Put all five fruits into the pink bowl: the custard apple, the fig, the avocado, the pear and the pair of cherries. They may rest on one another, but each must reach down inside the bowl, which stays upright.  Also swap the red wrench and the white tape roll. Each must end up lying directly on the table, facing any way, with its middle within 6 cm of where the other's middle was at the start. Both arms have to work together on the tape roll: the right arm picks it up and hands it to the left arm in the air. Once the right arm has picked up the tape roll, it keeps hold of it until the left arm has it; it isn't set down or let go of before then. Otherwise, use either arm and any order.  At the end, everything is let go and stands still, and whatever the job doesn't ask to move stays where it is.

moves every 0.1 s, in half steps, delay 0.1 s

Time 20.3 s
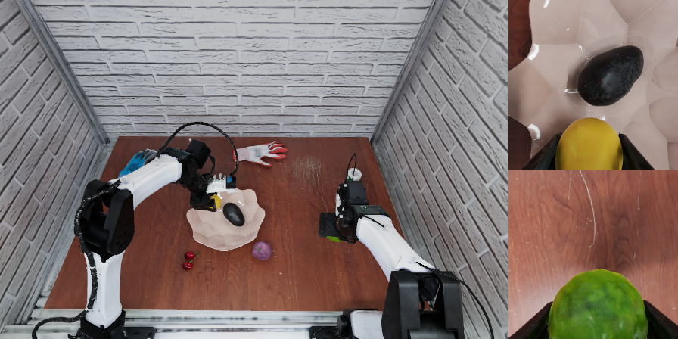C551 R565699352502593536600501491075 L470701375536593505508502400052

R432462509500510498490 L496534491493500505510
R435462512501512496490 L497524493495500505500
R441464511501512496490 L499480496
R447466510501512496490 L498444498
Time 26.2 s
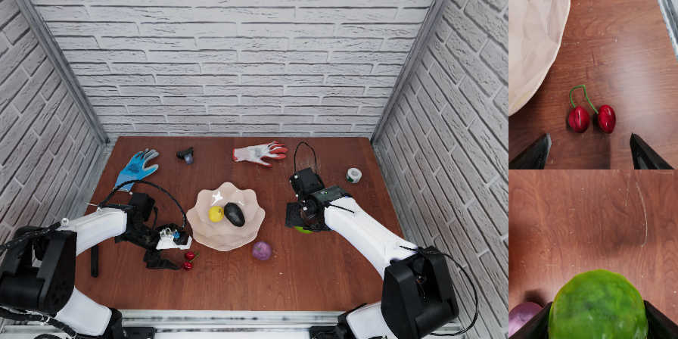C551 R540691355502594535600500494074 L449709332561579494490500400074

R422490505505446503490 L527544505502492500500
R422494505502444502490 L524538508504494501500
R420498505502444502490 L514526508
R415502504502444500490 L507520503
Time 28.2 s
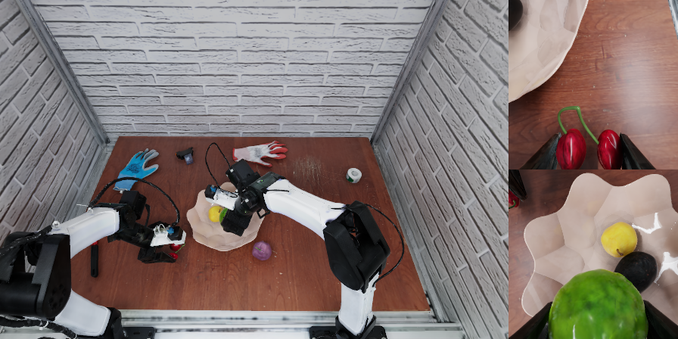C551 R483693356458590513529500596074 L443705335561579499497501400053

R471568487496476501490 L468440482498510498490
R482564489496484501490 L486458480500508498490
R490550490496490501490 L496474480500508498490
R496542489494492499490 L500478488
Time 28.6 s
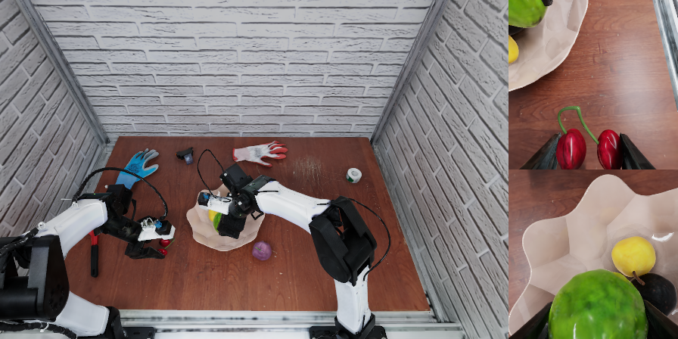C551 R479699356456589510518498598074 L438699334561579497496499400053

R497536486494494499490 L498480492
R499536486491494498490 L499480496
R501536484491494498514 L500482498
R503536483491494496512 L500486502
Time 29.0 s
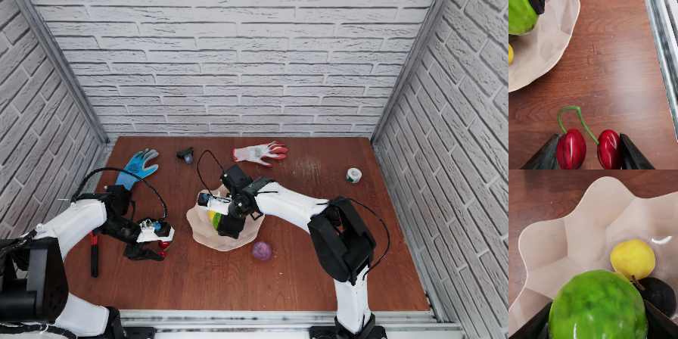C551 R478699357455589510517498598075 L438697332561579495494499400053

R503532485491496498510 L500492502
R502522489493498497500
R501510494
hold
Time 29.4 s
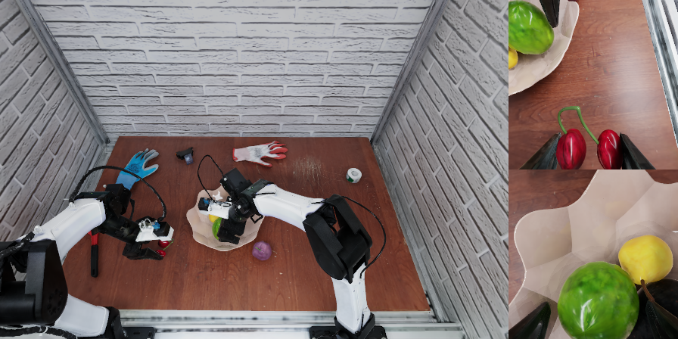C551 R478704355456589506515501599086 L438696332561579495493500400053

hold
hold
R500470500
R502442500
R520430490500510498500
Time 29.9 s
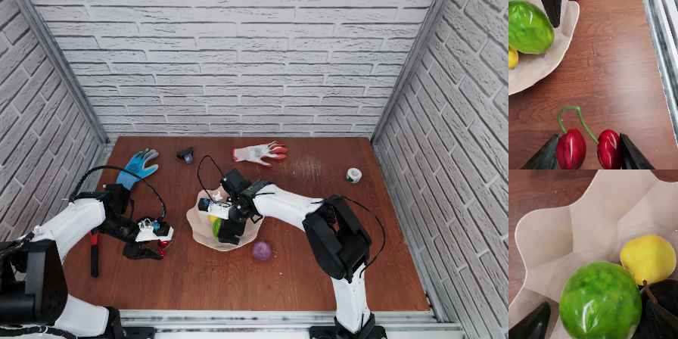C551 R479703354456590505515502599086 L438696332561579496493500400053

R539426480502522498500
R565442465499534496500
R580462460498544492500
R586482461498548490500
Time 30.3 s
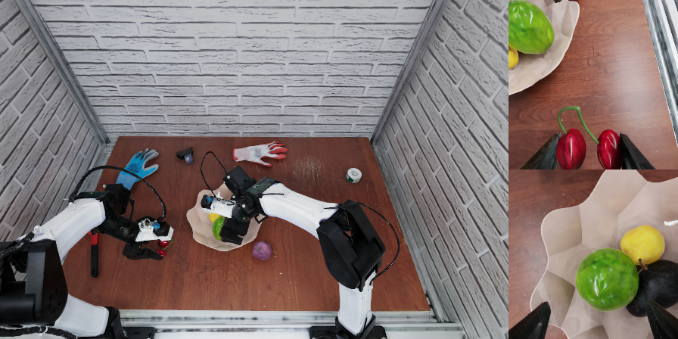C551 R483696350457590507522503597086 L438696332561579496493500400053

R587492467498552488500
R586492469500552490500
R583486474502554491500
R581486476504552491500
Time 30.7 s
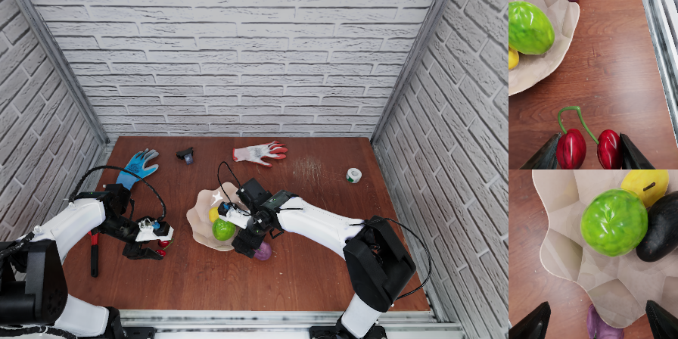C551 R496697342465593512542505591086 L438696332561579496493500400053

R574486480504550491500
R562490484503542493500
R555496488503538493500
R549502491503534493500
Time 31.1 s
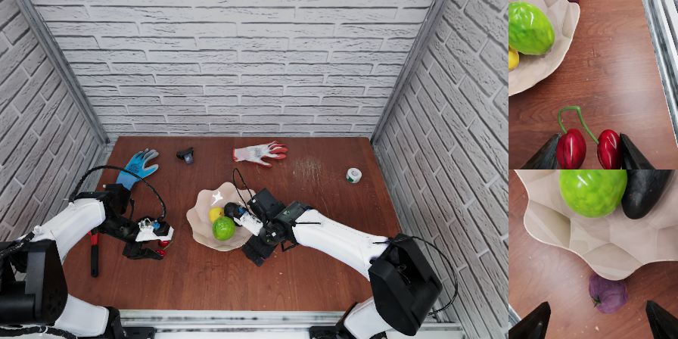C551 R506697337470594517559503581086 L438696332561579496493500400053

R544502494502532491500
R538500495503528493500
R529494501505522495500
R523498502506518497500
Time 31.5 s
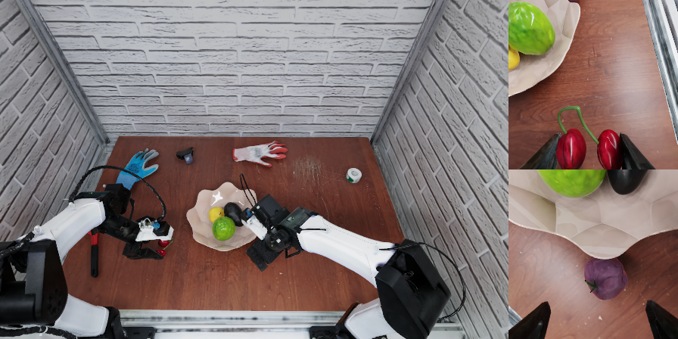C551 R510699335475595519567503574086 L438696333561579496493500400053

R518500507506514497500
R516504507506510497500
R510506512508508498500
R509506515508508500500
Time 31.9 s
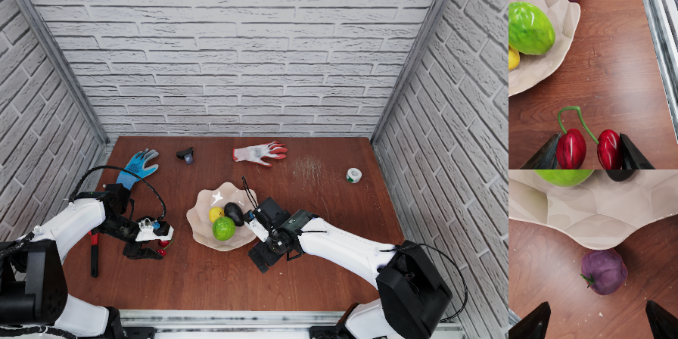C551 R512700334477596519570503572086 L438696333561579496493500400053

R509502515508508500500
R507496515508508498500
R507492515508508498500
R507492515508508498500
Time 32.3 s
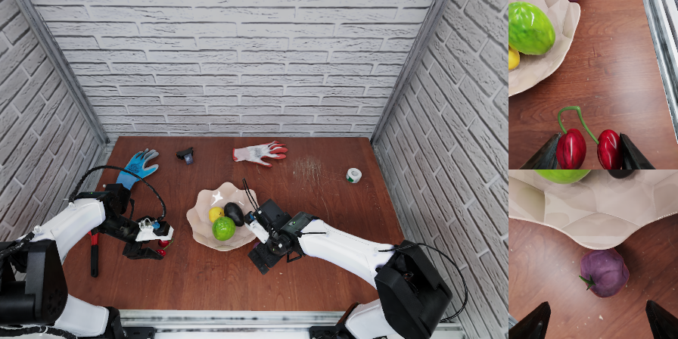C551 R512702334477595519570503572086 L438696333561579496493500400053

R507492515506508499500
R507494513506506499500
R506494509504506499500
R503494507
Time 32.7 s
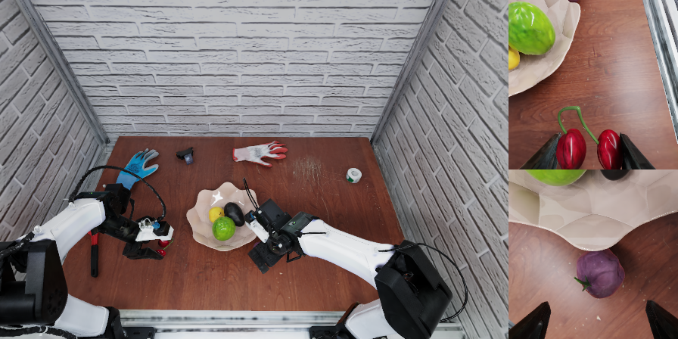C551 R512702335478595521571501570086 L438696333561579496493500400053

R501494504
R500494502
R498494500
R498494500
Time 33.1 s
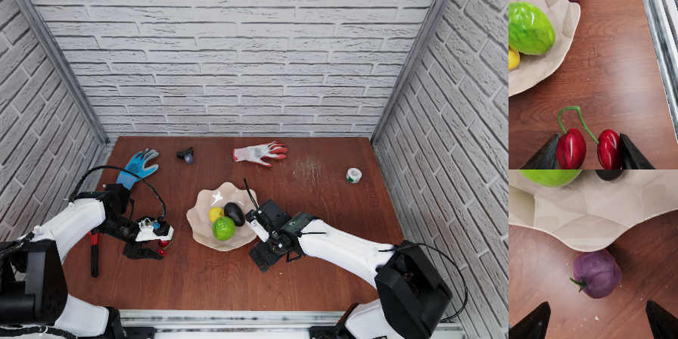C551 R513702335479595522572500569086 L438696333561579496493500400053

R498496500
hold
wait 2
R492518510 L515496515500494500490
R485538517 L531492533500488500490
